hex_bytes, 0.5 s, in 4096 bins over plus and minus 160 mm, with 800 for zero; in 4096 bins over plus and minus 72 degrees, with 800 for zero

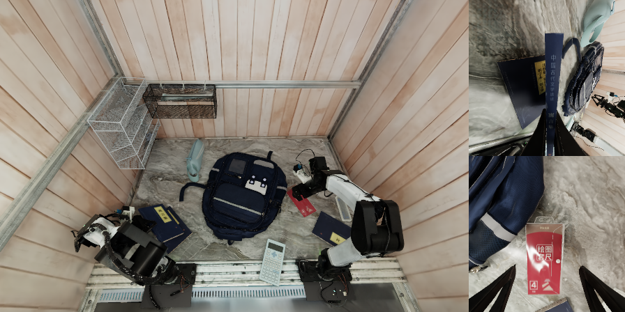R 325 823 449, -12 95 29, 90 -2 44, 93. L -340 790 277, 45 72 52, 57 -68 46, 9. Camera 888, 0 78 63, 100 0 0

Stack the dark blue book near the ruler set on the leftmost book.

8037FE7FE8037FE80000F8048068067FD802806FFF
